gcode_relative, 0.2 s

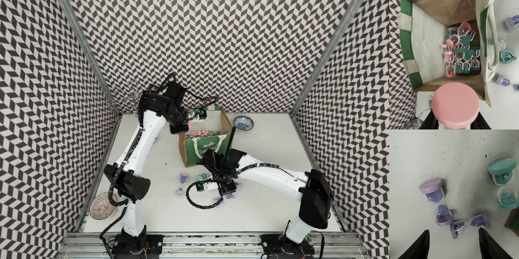R 200 -47 114, 8 0 -100, 96 28 8, 56. L 392 111 288, 38 -28 -88, -93 -14 -35, 35. Camera -112 62 883, 63 1 -77, 0 -100 -1

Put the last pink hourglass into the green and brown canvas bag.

T1 G91 G1 X-15.4 Y-0.5 Z-17.4 A-2.0 B2.0 C4.7 S56.7
T2 G91 G1 X4.2 Y-9.9 Z-7.0 A2.9 B-1.0 C-1.0 S18.4
